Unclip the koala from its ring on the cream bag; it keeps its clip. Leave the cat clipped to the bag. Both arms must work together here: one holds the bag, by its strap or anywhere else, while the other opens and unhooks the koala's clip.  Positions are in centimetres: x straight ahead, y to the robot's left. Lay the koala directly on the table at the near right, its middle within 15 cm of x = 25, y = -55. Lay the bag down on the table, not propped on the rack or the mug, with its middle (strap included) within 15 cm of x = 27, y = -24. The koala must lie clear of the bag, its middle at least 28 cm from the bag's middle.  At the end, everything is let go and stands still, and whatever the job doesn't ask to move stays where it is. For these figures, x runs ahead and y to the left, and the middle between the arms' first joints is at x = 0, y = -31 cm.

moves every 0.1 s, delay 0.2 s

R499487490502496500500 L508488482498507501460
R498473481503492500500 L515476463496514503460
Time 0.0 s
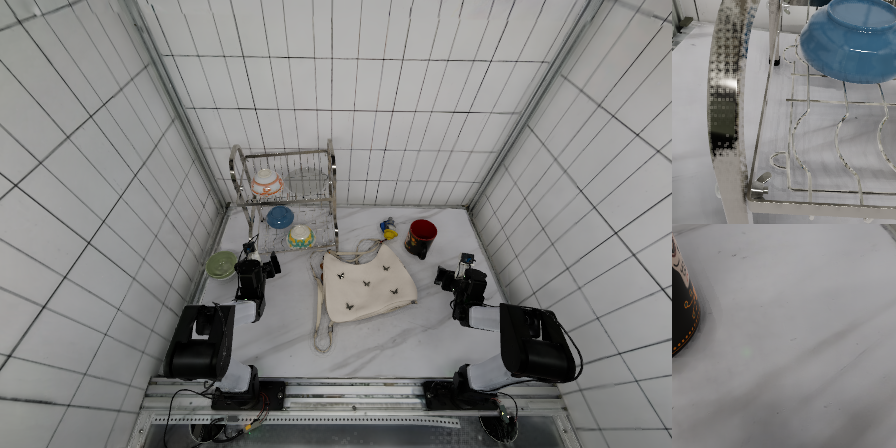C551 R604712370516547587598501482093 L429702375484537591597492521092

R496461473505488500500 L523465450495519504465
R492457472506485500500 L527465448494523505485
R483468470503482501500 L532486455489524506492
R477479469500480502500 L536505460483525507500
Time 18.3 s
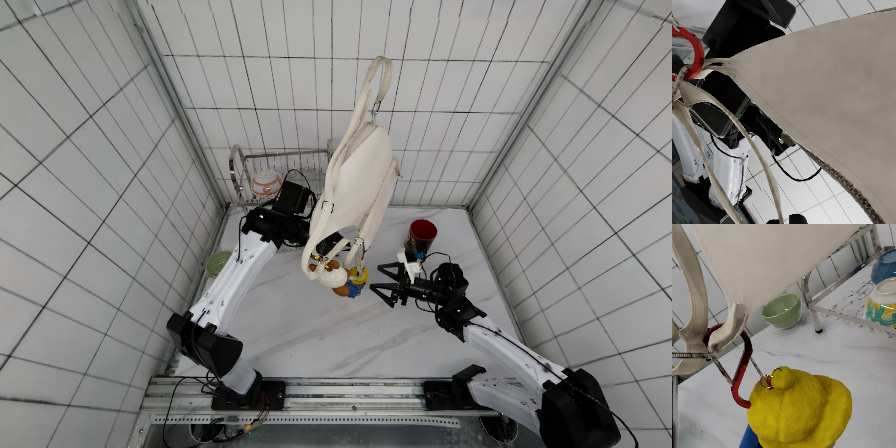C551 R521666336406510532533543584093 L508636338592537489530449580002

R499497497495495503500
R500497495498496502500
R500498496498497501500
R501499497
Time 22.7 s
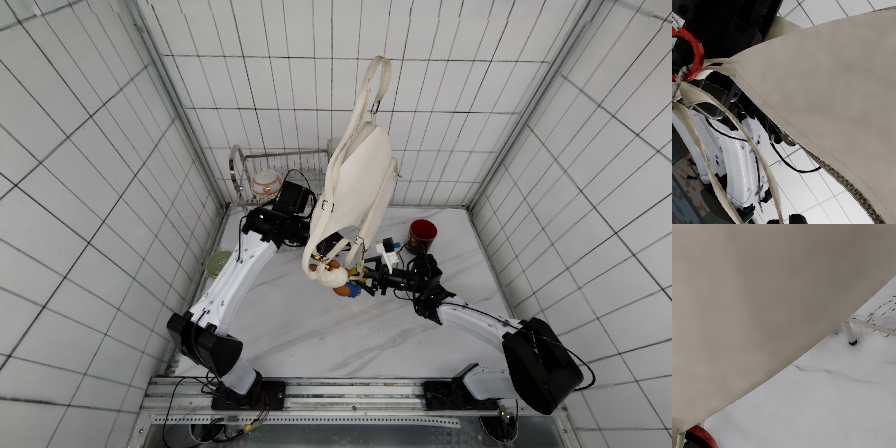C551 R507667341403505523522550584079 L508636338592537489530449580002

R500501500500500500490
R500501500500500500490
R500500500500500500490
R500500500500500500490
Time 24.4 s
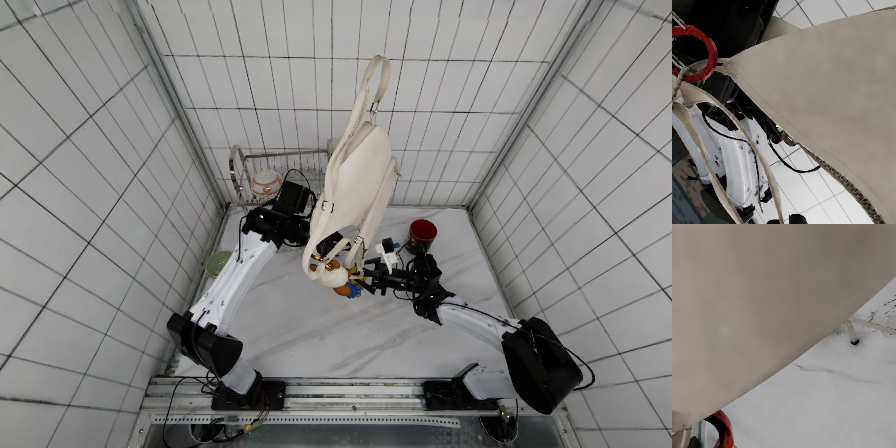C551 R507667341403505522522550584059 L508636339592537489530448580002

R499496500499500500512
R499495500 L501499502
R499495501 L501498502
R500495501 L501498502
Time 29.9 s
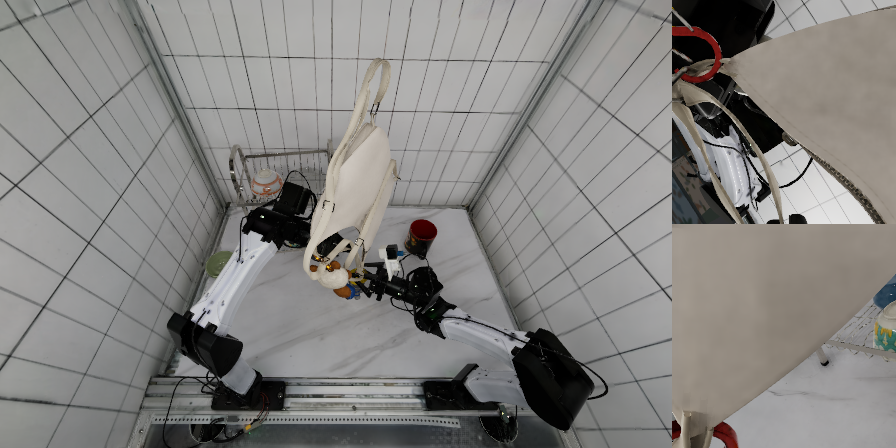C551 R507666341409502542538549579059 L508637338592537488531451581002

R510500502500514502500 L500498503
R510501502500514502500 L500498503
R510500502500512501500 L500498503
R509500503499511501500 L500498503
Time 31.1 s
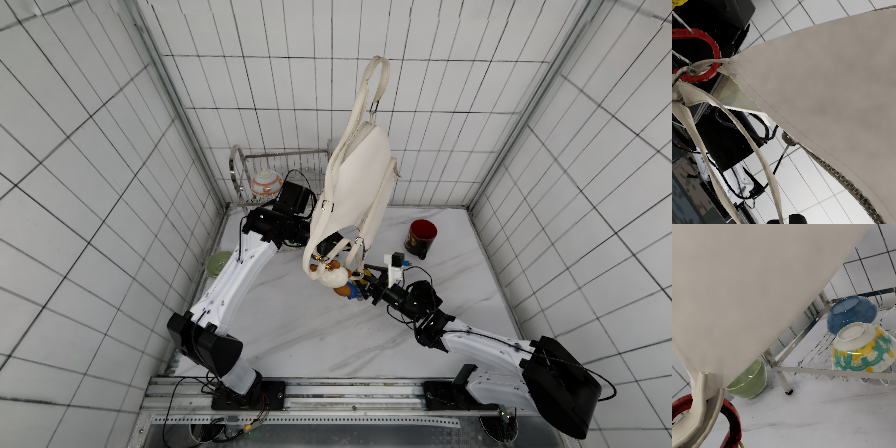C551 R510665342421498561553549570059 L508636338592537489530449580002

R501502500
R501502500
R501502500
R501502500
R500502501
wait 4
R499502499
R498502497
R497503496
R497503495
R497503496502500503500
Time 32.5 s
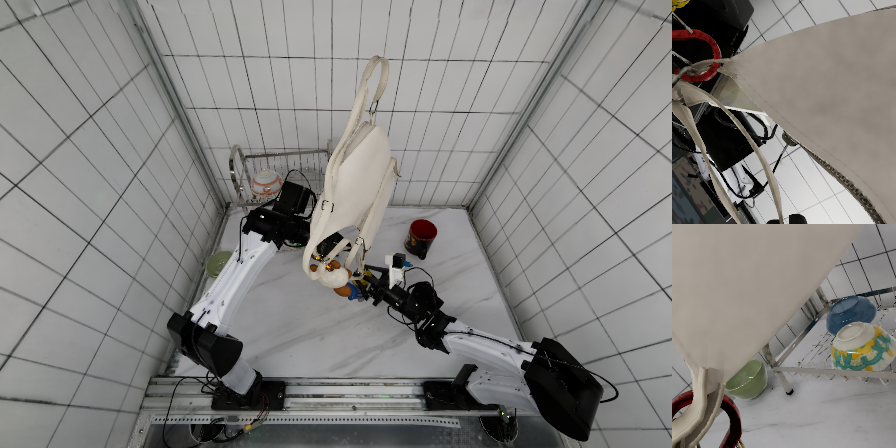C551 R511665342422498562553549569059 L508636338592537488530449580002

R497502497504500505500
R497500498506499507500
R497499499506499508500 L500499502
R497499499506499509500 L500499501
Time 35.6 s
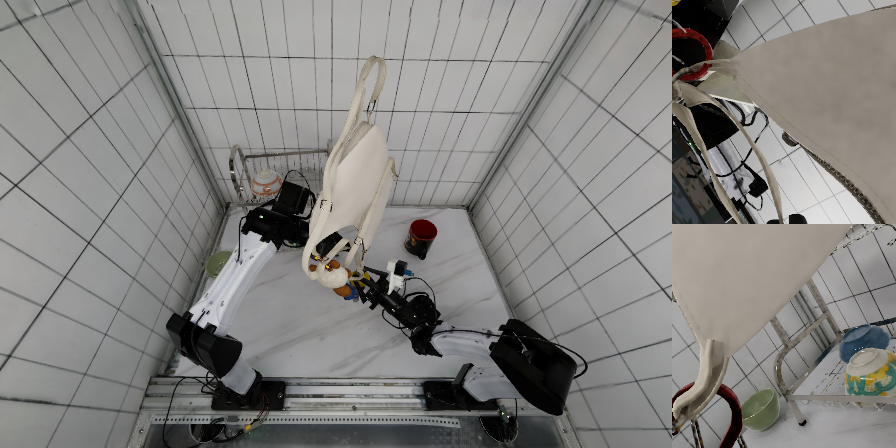C551 R510666341425482563549550572059 L508636338592537489530449581002

R498500497
R498500498
R498500498
hold
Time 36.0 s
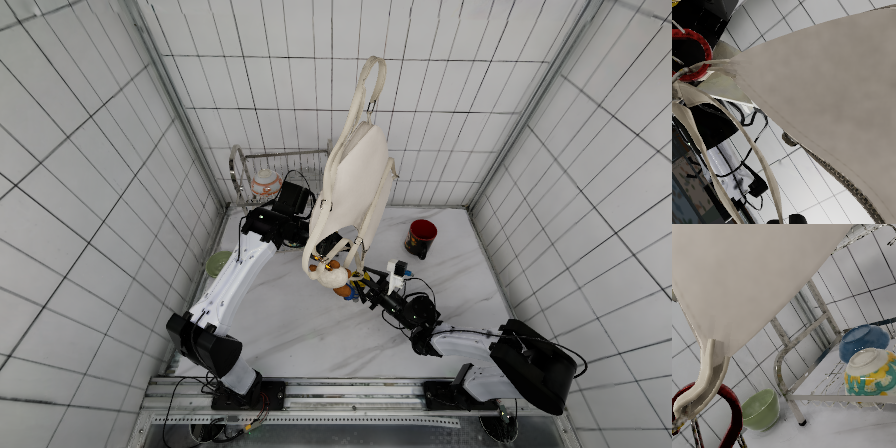C551 R510666341425482563549550572059 L508636338592537489530449581002

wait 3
R500499499
R501499499
R502499498
R503499497
R505498497501500500500
R505498497501502501500
R505498498501504502500
R505498499502506503500 L500499502
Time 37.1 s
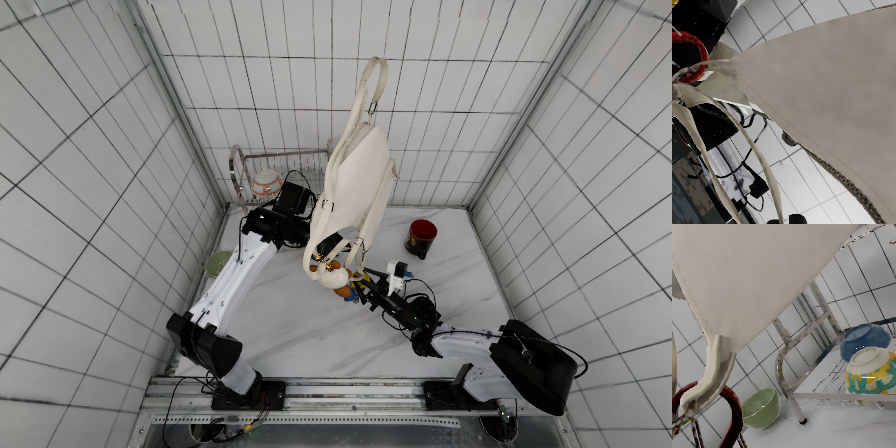C551 R510666340424482563549549572059 L508636338592537488531449581002

R506497501502508504500 L499499502
R505497502502509505500 L499499502
R505498503502509505500 L500499502
R506498504502509505500 L500499502
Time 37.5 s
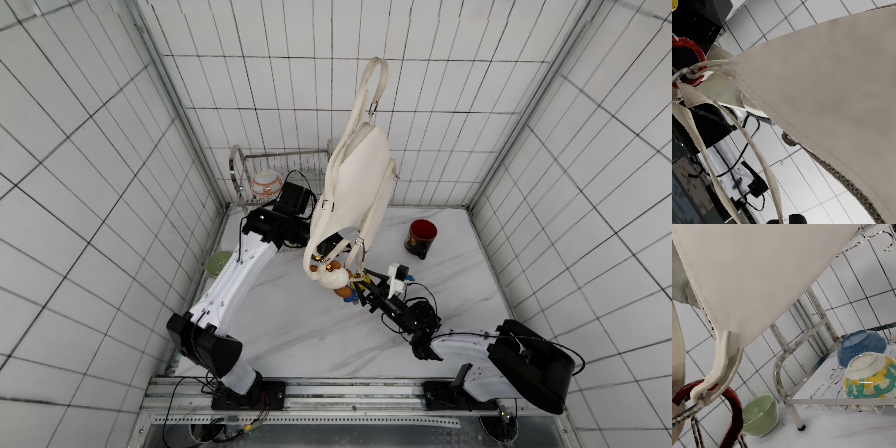C551 R511666339428480566550550571059 L508636338592537488531450581002

R506498504501507503500 L500499502
R506498503501506502500 L500499502
R506498503500504501500 L500499502
R505498503500503501500 L500499502
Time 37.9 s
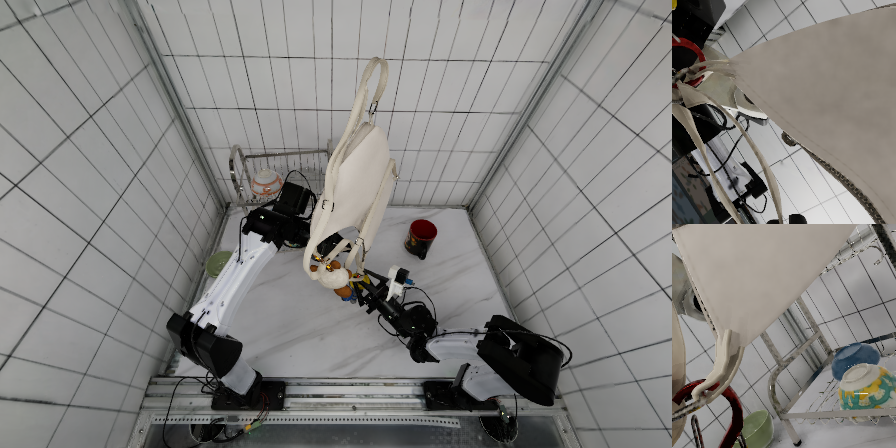C551 R511665339432476569553550569059 L508636338592537488531450581002

R505498503500503501500 L500499502
R505499503500503501500
R504499503
R504499502
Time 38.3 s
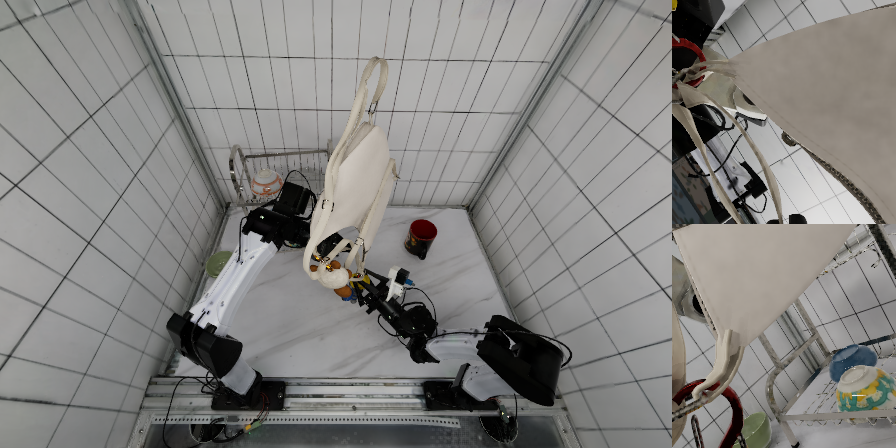C551 R511665339433476570553550568059 L508636338592537488531449581002

R503499502
R502499501
hold
hold
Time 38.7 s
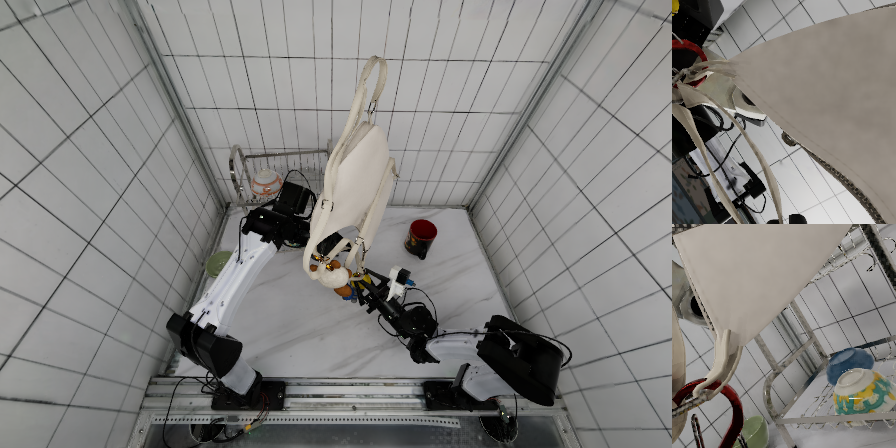C551 R511665339434475571554550568059 L508636338592537489530449580002

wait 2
R502501501
R503501503
R505500503
R506500504
R505499505
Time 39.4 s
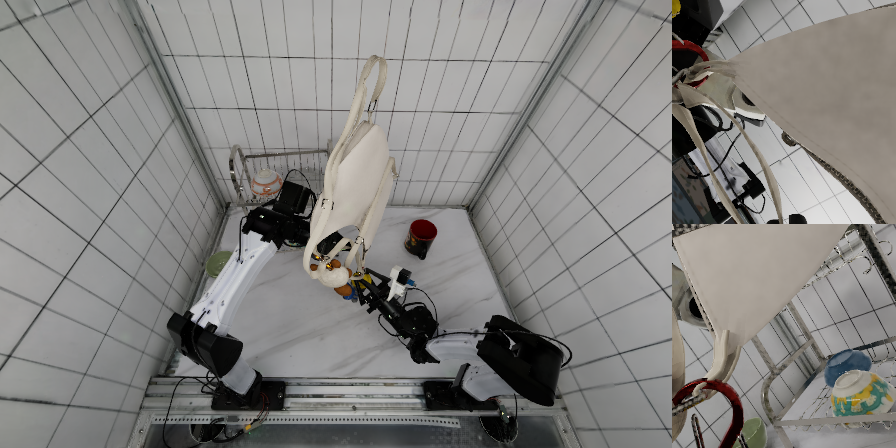C551 R512665340435475571554550567059 L508636338592537489530449580002

R504498505
R502498504 L501501495
R502496504 L501501495
R502495504 L501501495
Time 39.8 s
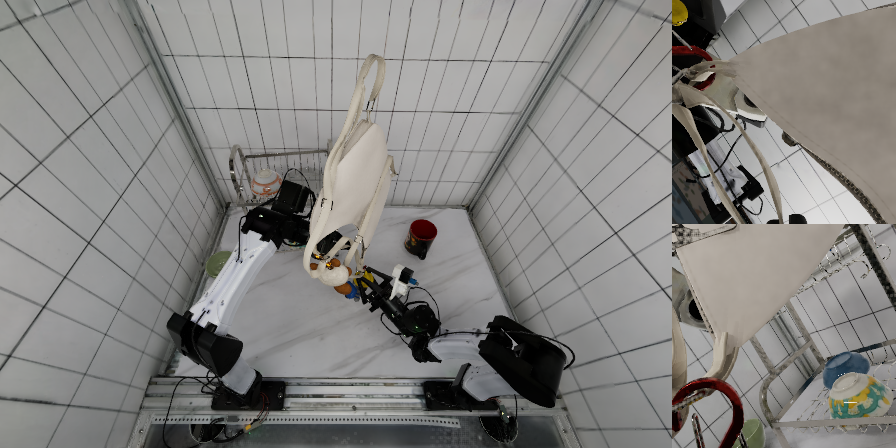C551 R514665340434475571554549568059 L508636339592537490529448580002

R502494504 L501501496
R501495504 L501501496
R501496505 L500501496
R501496505 L500501497
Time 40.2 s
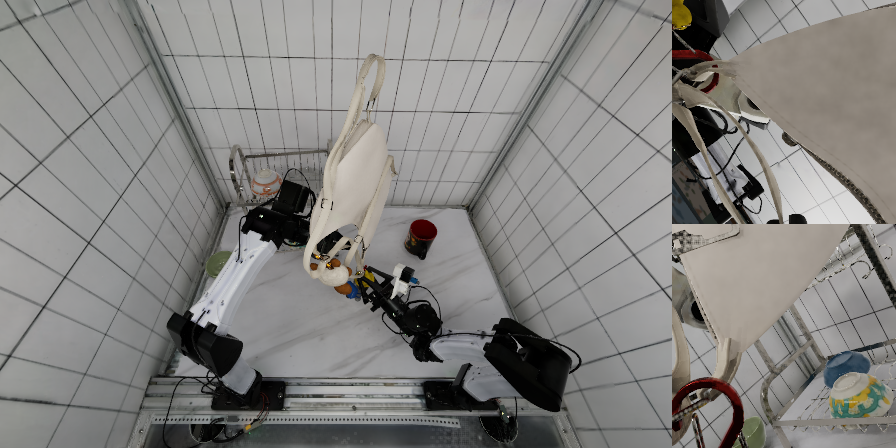C551 R514664340433476570554549568059 L508636339592537490530448580002

R501496505 L500501497
R500497505 L500501497
R500496505 L500501497
R499496503 L500501497
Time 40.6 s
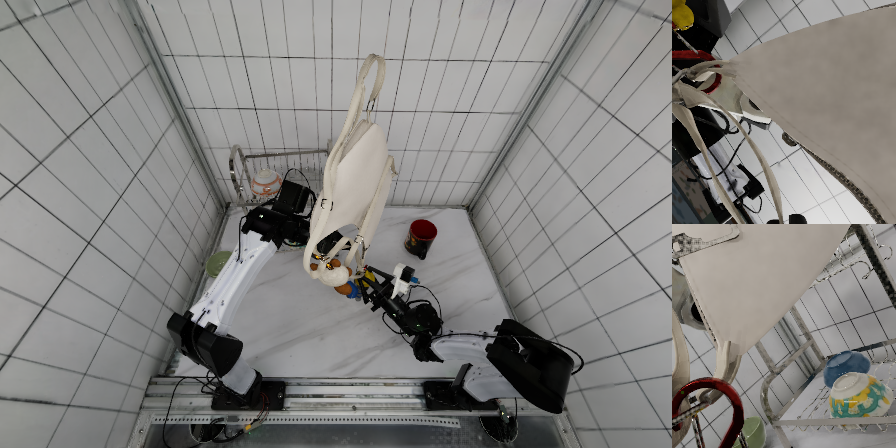C551 R514664340433476570554549568059 L508636339592537490530448580002

R499496502 L499501498
R499495501 L499501498
R500495501 L499501498
R500495501 L500501498
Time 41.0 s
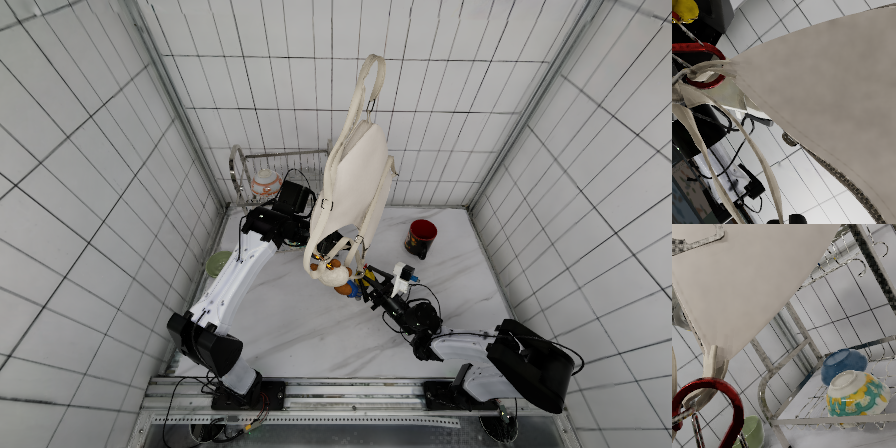C551 R514664341433477571554550567059 L508636339592537490530448580002

R500495500 L500501498
R500495500 L500501498
R501495500 L499501498
R501495500 L499501498
R501495500 L499501498
R501496501 L500501498
R501496502 L500501498
R501495502 L500502499
R502494503 L499502499
R502494503 L499502500
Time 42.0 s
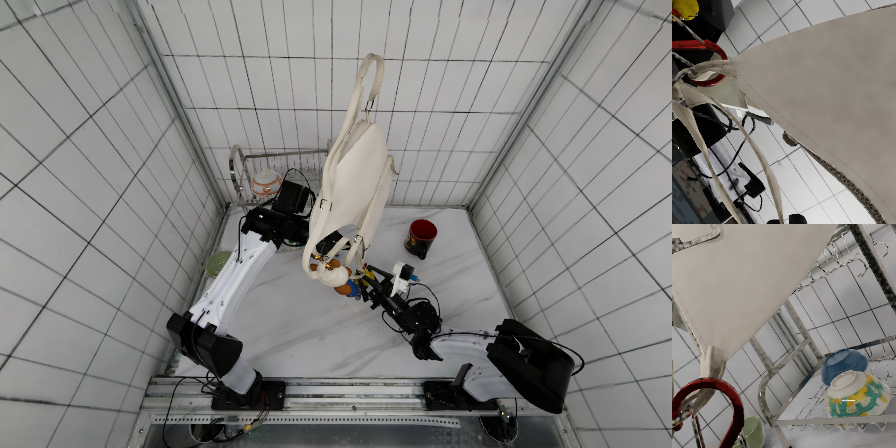C551 R514664342434477571554550567059 L508635339592537490530448580002

R502497502
R501502499 L501498502
R501501499 L501498502
L501498502
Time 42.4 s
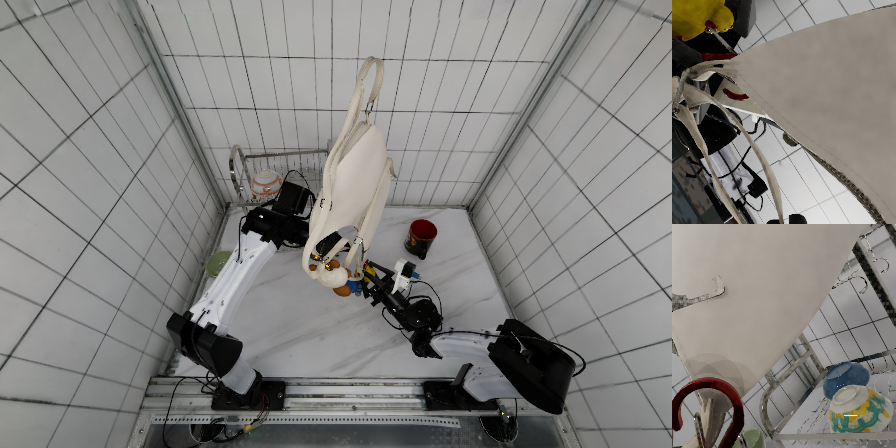C551 R515661343435474571554550567059 L508636338592537488530450581002

L500499503
L500499502
R499502499 L500499502
R499502499 L501499502
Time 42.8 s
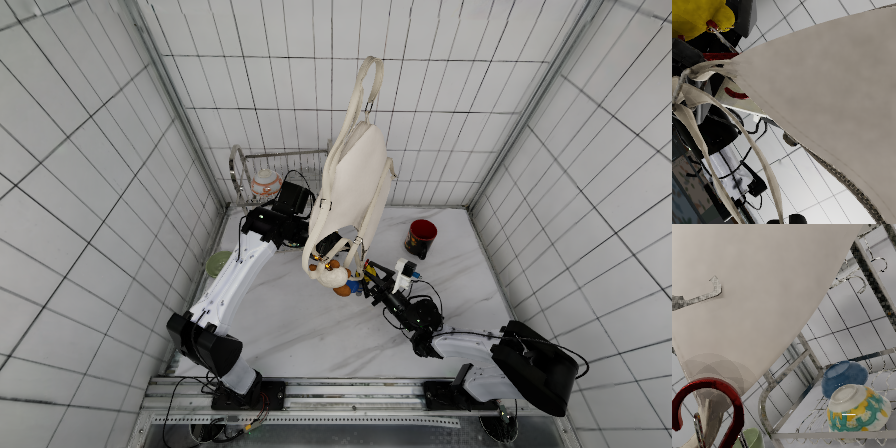C551 R515661343435475572554550567059 L508636338592537488530450581002

R499502499 L500499502
R499502499 L500499502
R499502499 L500499502
R499502499
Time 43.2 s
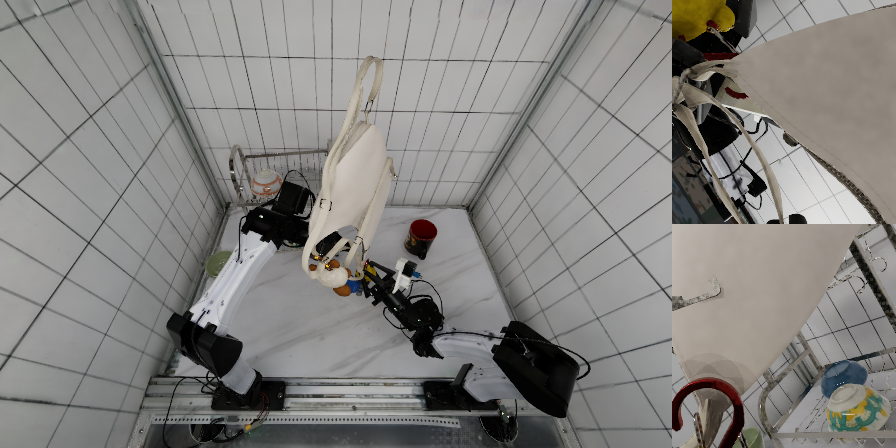C551 R515661343435475572554550567059 L508636338592537488530450581002

R499502499
R499502499
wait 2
R503504495
R508507490
R515512481
R521518475
R527523475496500496500
R528527477493501493500 L501498499
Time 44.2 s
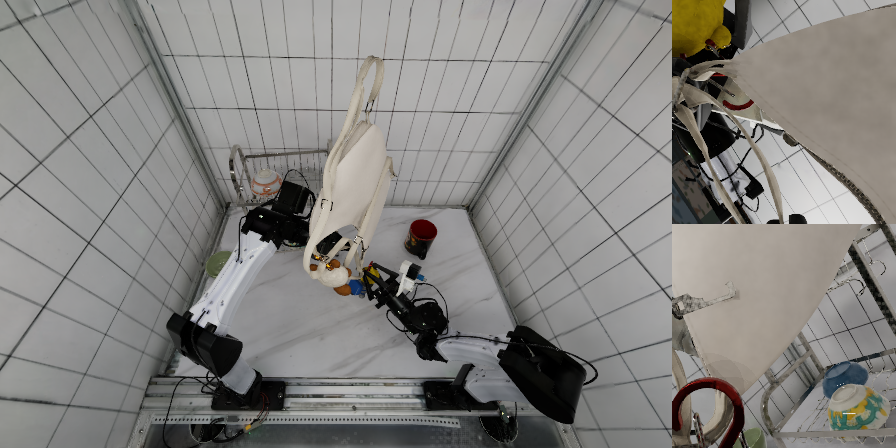C551 R518660340435474571554550568059 L508636339592538490530449581002

R530529485487502487500 L503512503506506499498
R529539495481503481500 L506525507513510500498
R528552503474503474500 L508535510518514501498
R523567506469502469500 L510543513520517502498
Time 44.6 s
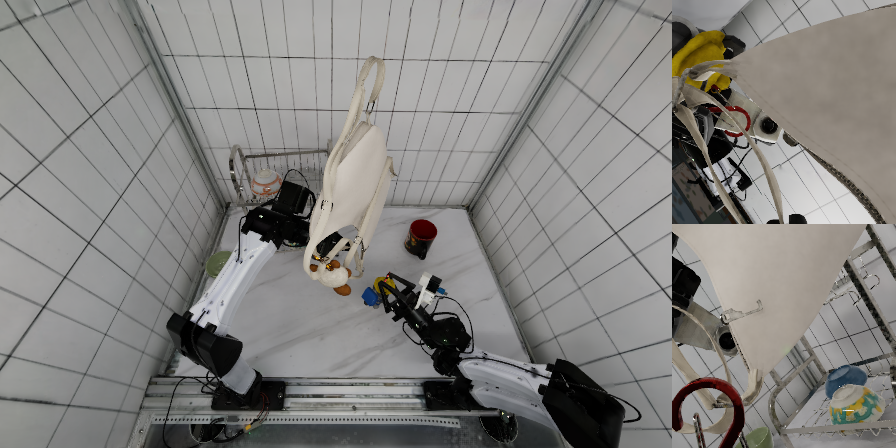C551 R529657332437471572553551568059 L508637339592538490531447579002

R521571505466501468500 L511544514521518503498
R522571502465500468500 L511542512522518504498
R525568498465500469500 L510536509523518504498
R527563495467499471500 L509529508524519503498
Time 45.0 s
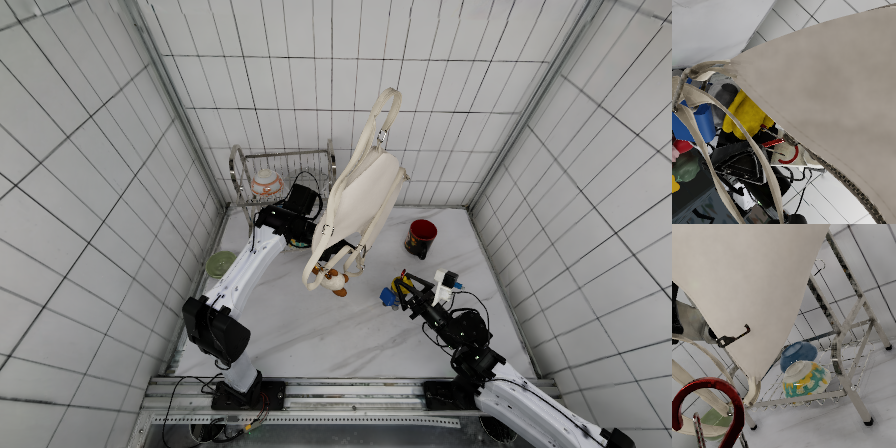C551 R540661334439493579566551556059 L510647344589542485542434562002

R528558492468499473500 L508527508524519502498
R529554490469499474500 L508529508522519503498
R529552489470498475500 L507532507521518504498
R530550489470498476500 L507532507520518505498
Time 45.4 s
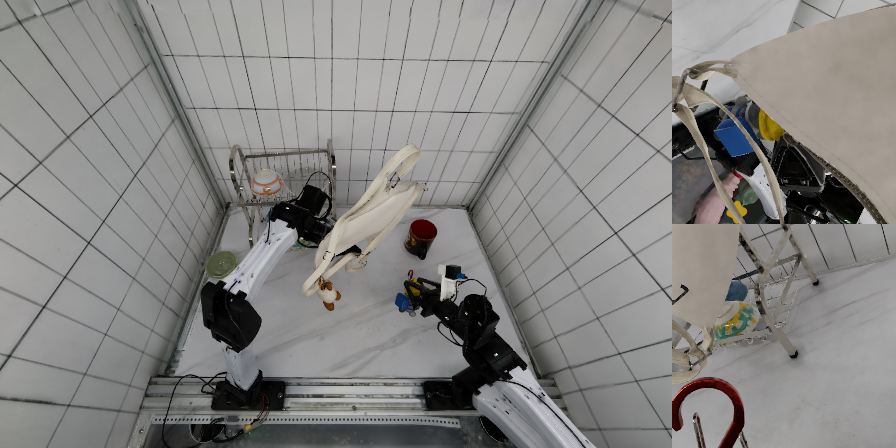C551 R550670336446526580579547539059 L513655348586549482552422536002

R532552490471498477500 L507532506519518505498
R533551490472497478500 L507531507519518505498
R534550491473497479500 L507531506518518505498
R533548492474497480500 L506530505517517505498
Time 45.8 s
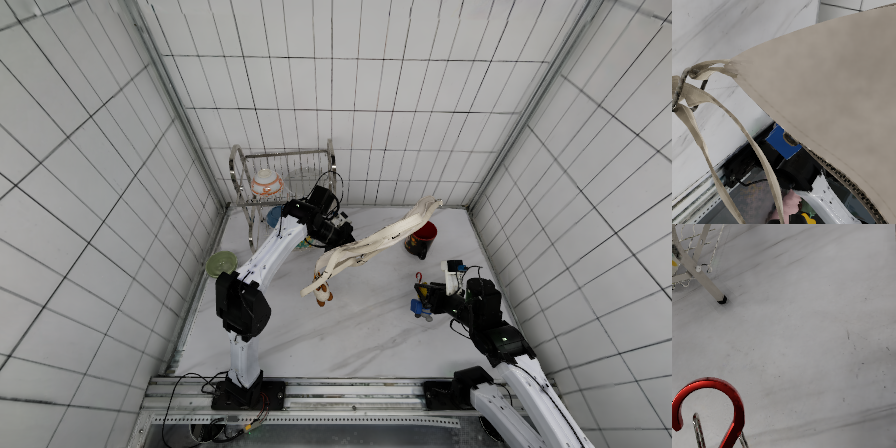C551 R561680338458554573589537525059 L516663352581556481558419507002

R523538491480496485500 L504525501511513504498
R525536492481497485500 L503525501510513504498
R529536494481498484500 L504526502511513504498
R527531496483499486500 L504524502508511504498
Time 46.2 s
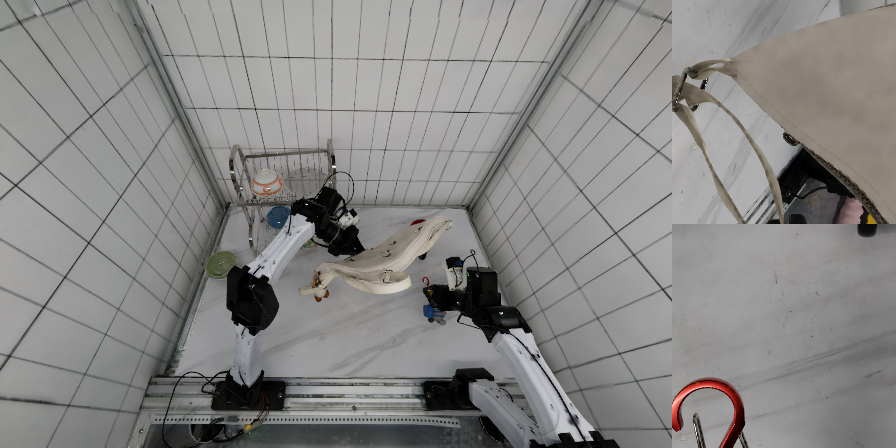C551 R571692339469574560595527516059 L518669355576562482559422481002

R529533495482499485500 L505527502509512505498
R532535494481499484500 L506527504511513505498
R528531494482499486500 L505524502509511504498
R526536493482499487500 L505527503510512504498
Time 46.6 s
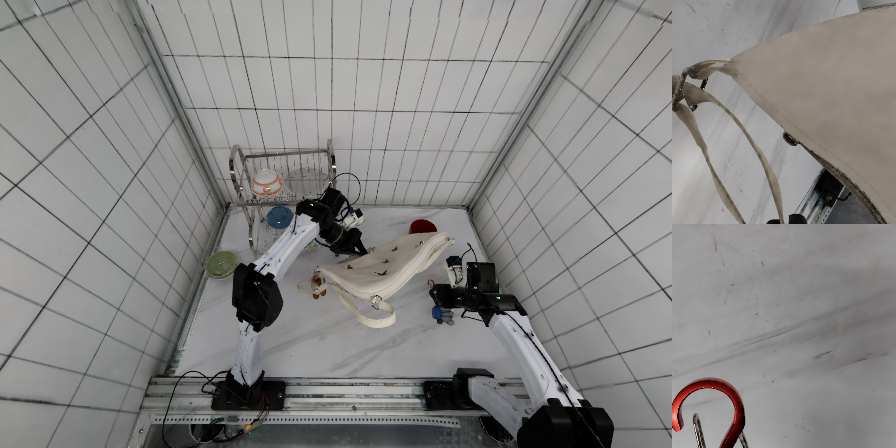C551 R579700341480584550598516512059 L519673358573567484558428463002

R525539491483499487500 L506530504512513505498
R519545491486500490500 L507535507515515505498
R513548491489499493500 L508538508516516506498
R507545490492499496500 L508538508517516506498
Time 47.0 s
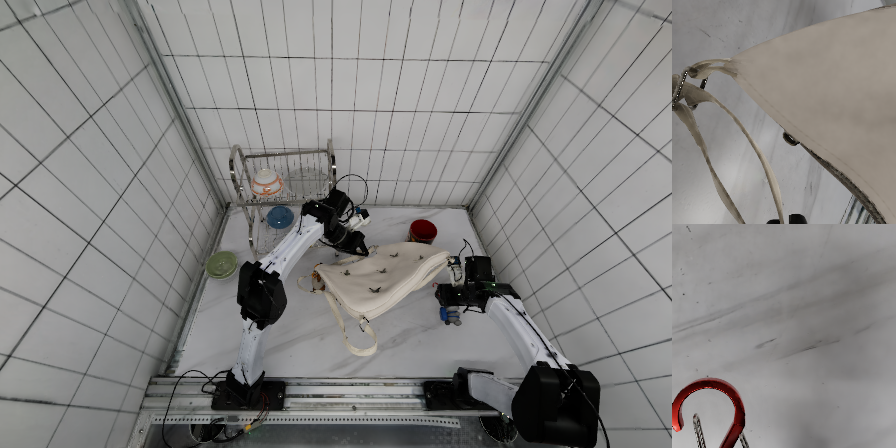C551 R587709342490592539599507509059 L521678361569571487554437444002

R504542488493499497500 L507539508517516506498
R503529489494499498500 L507541508517516506498
R502520489495498498500 L506546507516516507498
R502516489494498498500 L505552507516516507498
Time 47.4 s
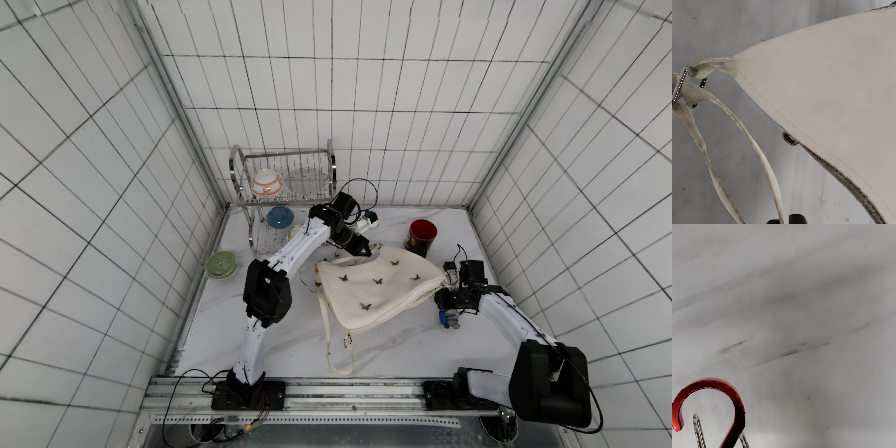C551 R589718342493593536600504509059 L524684365566575494545454424002

R501516486493499499500 L505554507516516508498
R501517483491499499500 L505557506515515507498
R501518482491499499500 L504556506513513506498
R501516483491499499500 L503552503509510506498
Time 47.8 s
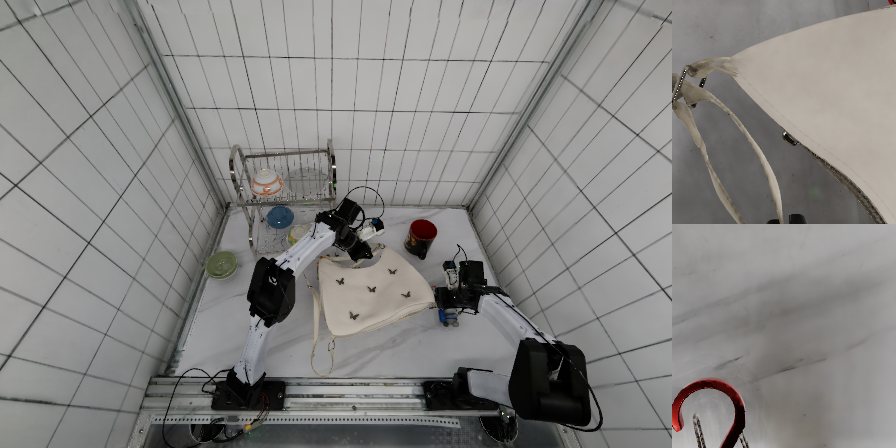C551 R589719344494592539600503509059 L526694369563578500533474409002

R500511486493499499500 L501548500504506505498
R500506491496500500500 L499545496499503504498
R500504493 L497542492496501504498
R499502496 L497540491494500504498
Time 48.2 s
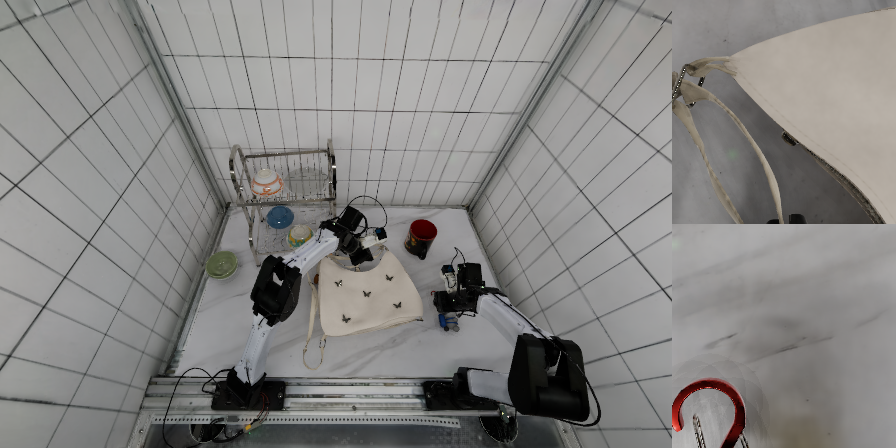C551 R589722341494594534599503510059 L528703372561579506524489403002

R499501497 L496539489492500504498
R499501498 L496538488492500505498
L496536487492500505498
L495534487492500504498
